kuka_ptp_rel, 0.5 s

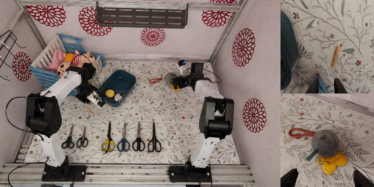R joints -4 112 79 -18 -18 -20, 504 -290 110, 62 26 -74, 38 -93 -1, 91. L joints -13 113 91 -69 1 111, 358 218 92, -3 -2 -100, -82 58 1, 23. Camera -107 -39 918, 53 -2 -85, 0 -100 2

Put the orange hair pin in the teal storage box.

R: GRIP(92.3)
L: PTP_REL {A1 1.17, A2 -0.59, A3 -2.79, A4 1.43, A5 -0.62, A6 1.64}
L: GRIP(20.4)
